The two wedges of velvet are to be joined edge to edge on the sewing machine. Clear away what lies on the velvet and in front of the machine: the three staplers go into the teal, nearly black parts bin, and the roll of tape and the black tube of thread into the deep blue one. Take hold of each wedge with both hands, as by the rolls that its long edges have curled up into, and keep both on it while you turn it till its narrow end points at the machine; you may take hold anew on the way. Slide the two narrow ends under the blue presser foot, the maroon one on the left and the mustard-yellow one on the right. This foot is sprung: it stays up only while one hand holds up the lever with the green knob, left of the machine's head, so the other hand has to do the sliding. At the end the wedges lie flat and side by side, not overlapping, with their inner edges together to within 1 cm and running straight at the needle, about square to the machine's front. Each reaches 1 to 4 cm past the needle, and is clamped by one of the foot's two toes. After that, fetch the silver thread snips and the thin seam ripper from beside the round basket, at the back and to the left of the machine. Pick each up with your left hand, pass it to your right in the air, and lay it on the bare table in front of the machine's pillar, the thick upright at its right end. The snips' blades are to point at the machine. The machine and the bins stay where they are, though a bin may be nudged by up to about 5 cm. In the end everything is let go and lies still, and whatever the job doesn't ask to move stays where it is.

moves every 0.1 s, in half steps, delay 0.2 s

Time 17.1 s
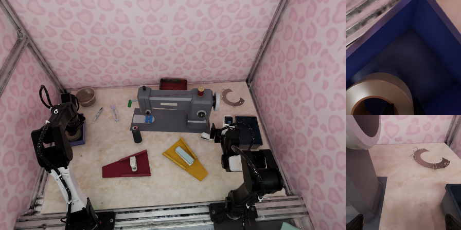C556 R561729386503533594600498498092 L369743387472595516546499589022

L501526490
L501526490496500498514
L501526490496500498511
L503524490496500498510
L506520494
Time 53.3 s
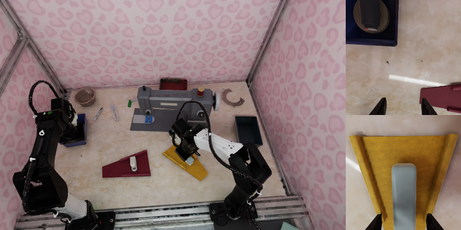C556 R512740350490599512574499568051 L393712355496598518597500525040

R496528502
R498528500
R498526500
R498524500
R498524500
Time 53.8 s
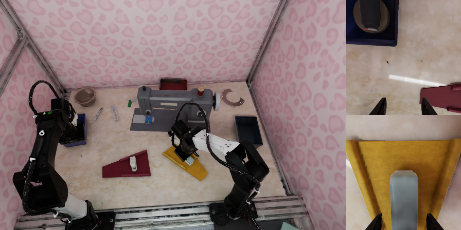C556 R511743351489599513573499568051 L393712355496598518597500525040

R500520498
R500516498
R500512496
R502510496
R502510496
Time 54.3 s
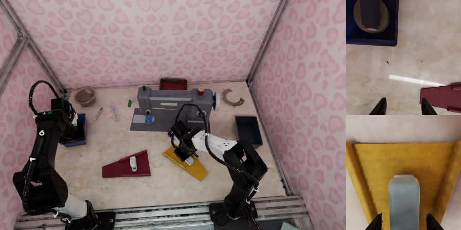C556 R511744352488598514573499568051 L393712355496598518597500525040

R502510496
R502510496
R502506498
hold
hold
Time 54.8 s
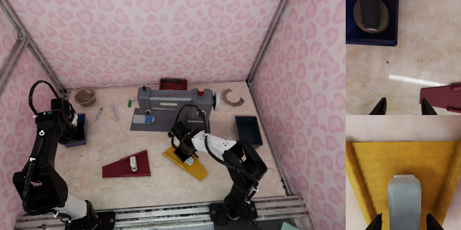C556 R511746351489599513573499568051 L393712355496598518597500525040

hold
R500500498500500500460
R500500498500500500460
R500500498500500500468
R500500498500500500473
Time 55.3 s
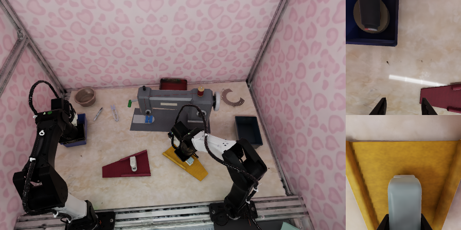C556 R511746351489598513573499568028 L393712355496598518597500525040

R500500498500500500473
R500500498500500500473
R498496500
R498492502502500502490
R496476506506500504490
R494460508508500506490
R500428504510504509490
R506398500511510513490
R532382496509520513490
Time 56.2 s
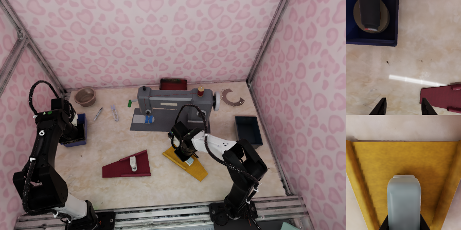C556 R511744351488598514573499568028 L393712355496598518597500525040

R556382493505528512490
R580410494499530510490
R596438501496532506490
R592456503496528504490
R590468505496522504490
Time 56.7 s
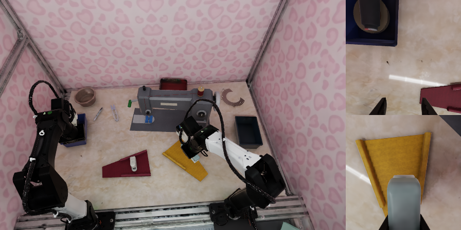C556 R521727350484597520582502557028 L393712355496598518597500525040

R590472505496518504490
R592476507496516504490
R590480507498514504490
R588480509498514504490
R587478513500512506490
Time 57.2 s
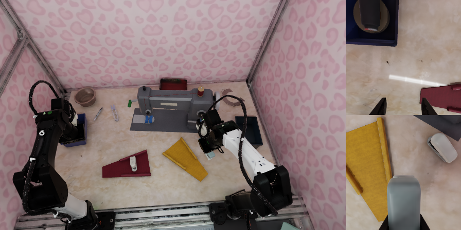C556 R539724352486597518591506541028 L393712355496598518597500525040

R585476521500512506490
R583472528502512506490
R574470536502512504490
R572474546500512504490
R569478552500512506490
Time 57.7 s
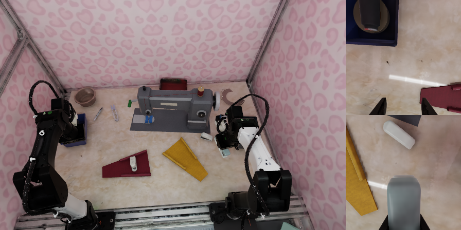C556 R557722356486597517596509528028 L393712355496598518597500525040

R565478556500512506490
R563478559500514506490
R561478563500514504490
R561480565500516504490
R563488563500518506490
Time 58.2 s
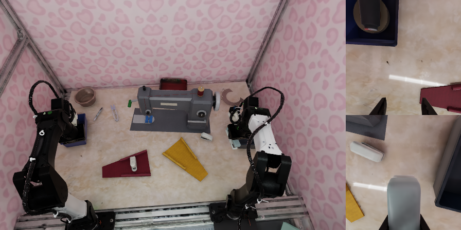C556 R570721367485598516598512517028 L393712355496598518597500525040

R561494557500518506490
R557498551500518506490
R544496538500514504490
R539498528502512504490
R535500520502510504490
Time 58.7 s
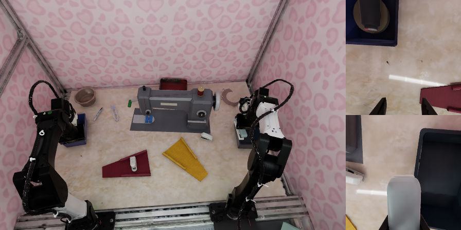C556 R581723379486598517599513507028 L393712355496598518597500525040

R535502518502510504490
R533502518502510504490
R527498517502508502490
R525494519504508502490
R523492519504508502490
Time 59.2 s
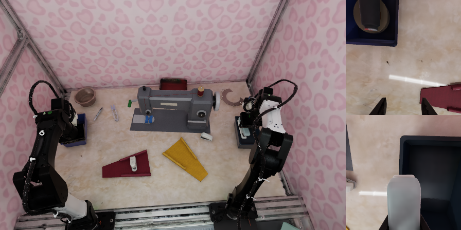C556 R585726380485598515599515502028 L393712355496598518597500525040

R525494515506508502490
R527496515504508502490
R525496513504506502490
R521496513504506502490
R515492511506504500490
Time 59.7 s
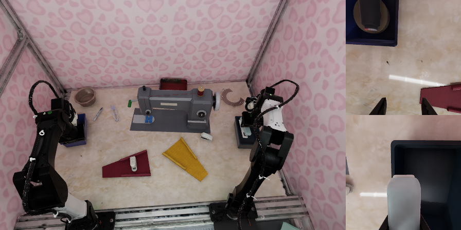C556 R588727382484598515599516500028 L393712355496598518597500525040

R513488511506504500490
R514488509506504500490
R512488507
R512488507
R510488507
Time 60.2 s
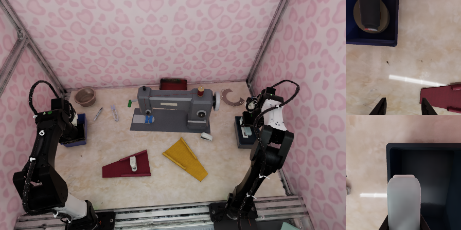C556 R588728382485598516599516499028 L393712355496598518597500525040

R508488506
R504490506
R502494502
hold
hold
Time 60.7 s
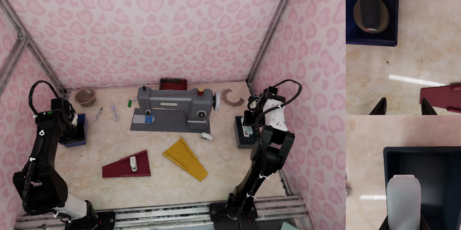C556 R590726383485597518599516498028 L393712355496598518597500525040

hold
R500504500
R502508500
R504520502
R506534504
R506556504
R504574502
R502566498
R500560500
R498552502
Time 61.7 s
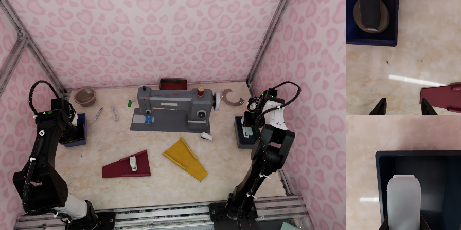C556 R591733384485597518599516497028 L393712355496598518597500525040

R496552500
R496548498
R494544498
R494540498
R492540496
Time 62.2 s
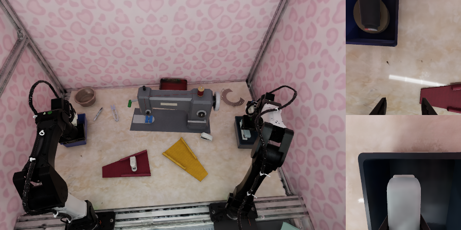C556 R591739385485597519599516498028 L393712355496598518597500525040

R490542495
R490536493
R490534493
R490534493
R490530491
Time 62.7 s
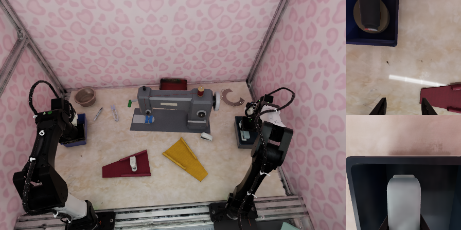C556 R591742385485597520599515498028 L393712355496598518597500525040

R491530489494500502490
R491526489494500502490
R490524491494500502490
R491524489494500502514
R491524489494498502509
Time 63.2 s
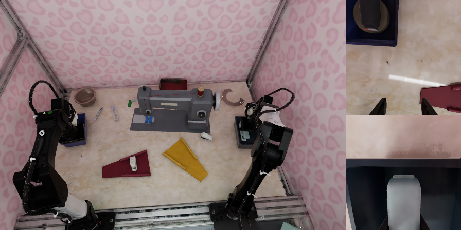C556 R591743386485597520599515497028 L393712355496598518597500525040

R493520490494498502508
R494514494
R494506498
R496502498
hold
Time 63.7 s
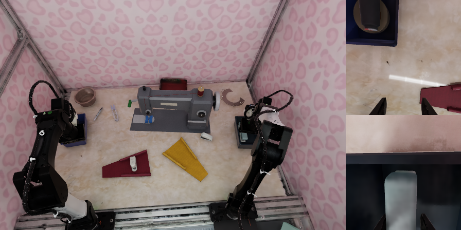C556 R591745384484597518599516496037 L393712355496598518597500525040

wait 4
R500494500
R500490502
R502476504
R504460508
R504420508
R502388504504498498500
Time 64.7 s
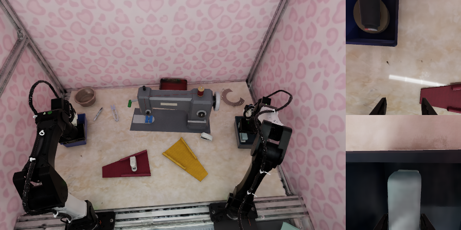C556 R590744384484597517599517497037 L393712355496598518597500525040

R493376488508490498500
R484374471512484499500
R470402460518472501500
R464432462524464501500
R458466460528458503500
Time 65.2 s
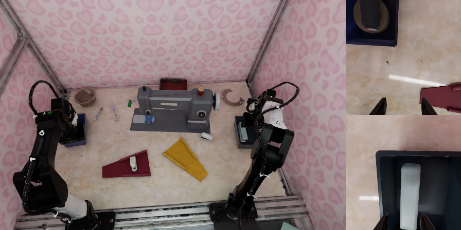C556 R589728383484597520599516503037 L393712355496598518597500525040

R456486464530454502500
R457486476536452502500
R461480486542452500500
R458478496544450500505
R456478502546450500505
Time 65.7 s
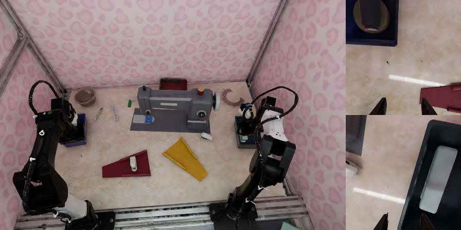C556 R580728373475594525594518529037 L393712355496598518597500525040

R453480512546450500500
R447482515544450500500
R443480523544448500500
R442480527544448500500
R443482525546450502500
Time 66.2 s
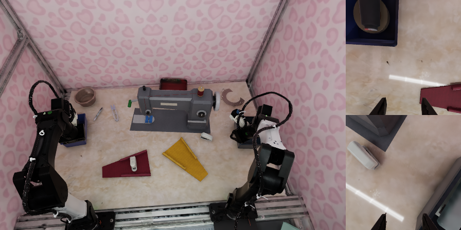C556 R571730371464588533581511558041 L393712355496598518597500525040

R443484521546450502500
R443486515544452502500
R445486515544452502500
R461480516538464502500
R467482512534468504500
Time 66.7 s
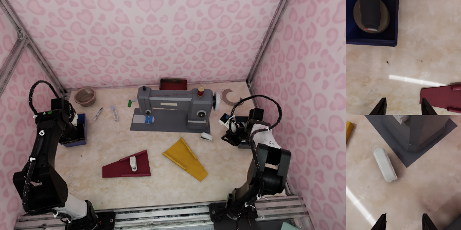C556 R560733372453580536560500580041 L393712355496598518597500525040

R472484508532470504500
R470488504530472504500
R474488503524476503500
R476486505522480503500
R480486507520482503500
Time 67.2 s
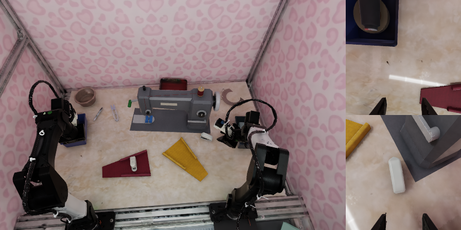C556 R555735372446575537546489588041 L393712355496598518597500525040

R478490503518482505500
R480492501516482505500
R480494501514484505500
R482496501514486505500
R484496499510490505500
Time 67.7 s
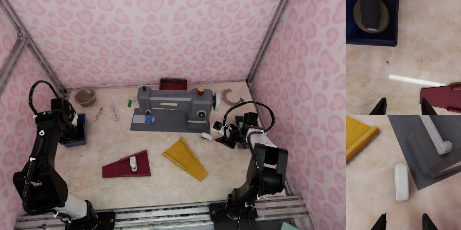C556 R553735372442572538538482591041 L393712355496598518597500525040

R490494501508492504500
R492490504506494504500
R494490504506496504500
R494490504504498504500
R494490504504498504500
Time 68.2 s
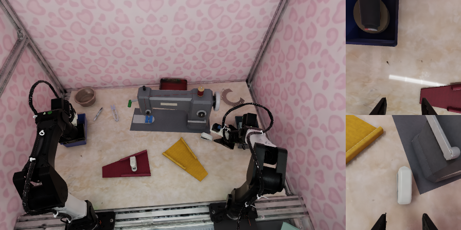C556 R551735372441571538534480592041 L393712355496598518597500525040

R496492502
R498494502
R500496502
R500496502
hold
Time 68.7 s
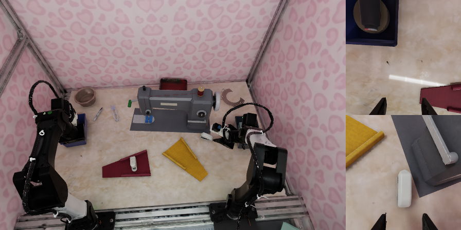C556 R550735372439569538534479592041 L393712355496598518597500525040

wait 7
R498502504
R494508508502498500500
R485522513502496500500
R479536517500494500500
R473548519496494500500
R473548519
R477540519
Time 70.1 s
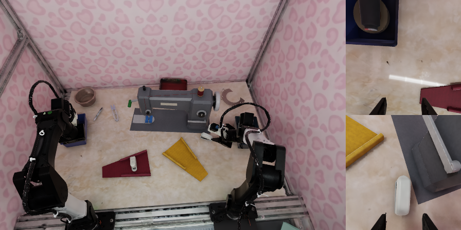C556 R547738374437569537529477593041 L393712355496598518597500525040

R487530515
R493530512
R496532508496506498500
R494536504494506498500
R494538502492504498500
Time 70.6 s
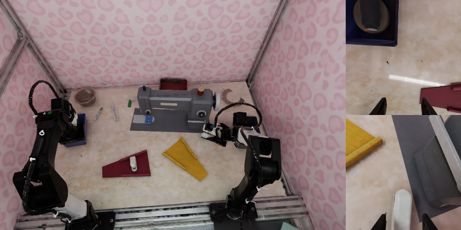C556 R542740378436568537528476593041 L393712355496598518597500525040

R496538498492506498500
R498536498492506498500
R498534498492506498500
R500532496492504498500
R502530492492504498500
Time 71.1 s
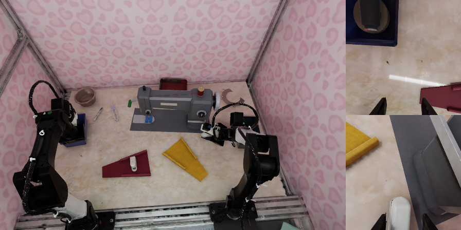C556 R540743380436567537528475593041 L393712355496598518597500525040

R504528492492504498500
R505524490492504498500
R505526490492504498500
R505526490490504497500
R505524490492504498500
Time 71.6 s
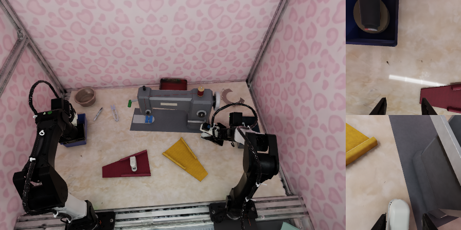C556 R540743380436567537528475593041 L393712355496598518597500525040

R502516492494504500500
R502506494
hold
hold
hold
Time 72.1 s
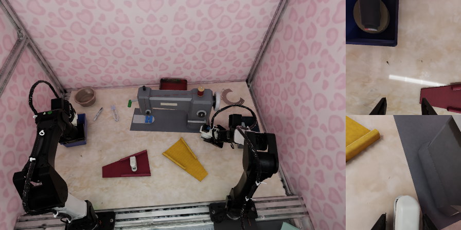C556 R540747378437569536530479593041 L393712355496598518597500525040

R500498502500500500460
R500498502500500500460
R500498502500500500480
R500498502500500500481
R500498500500500500481
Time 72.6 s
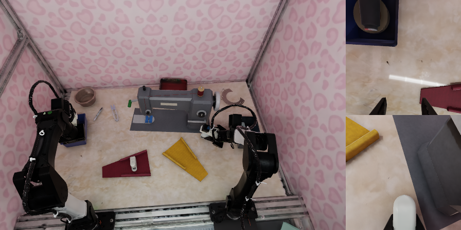C556 R540747378437569536530479593020 L393712355496598518597500525040

hold
R500494500502500500490
R500490500
R498474500508500500490
R498458498510500501490
R501414482510516503490
R504378466508530504490
R512384457500542506490
R522408461492548508490
R542448468479552509490
